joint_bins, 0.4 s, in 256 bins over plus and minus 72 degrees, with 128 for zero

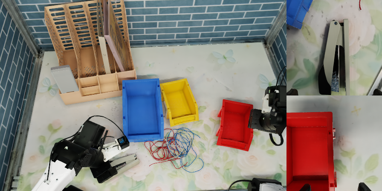R joints -8 62 49 -53 4 7, 245 -346 136, 40 -11 -91, -27 -96 0, 51. L joints -27 49 38 -61 13 36, 135 193 106, 16 -33 -93, -90 -43 0, 82. Camera -138 77 979, 52 -1 -85, -4 -100 -1

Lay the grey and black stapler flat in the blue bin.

128 128 128 128 128 128 145 128 128 128 128 128 128 234
